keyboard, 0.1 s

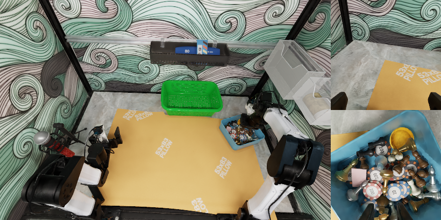R 430 707 472, 4 94 33, 98 2 -17, 28. L -283 694 427, -10 12 99, 99 -8 11, 94. Camera 814, 1 78 63, 100 -1 0

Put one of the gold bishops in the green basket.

R> a1 f7
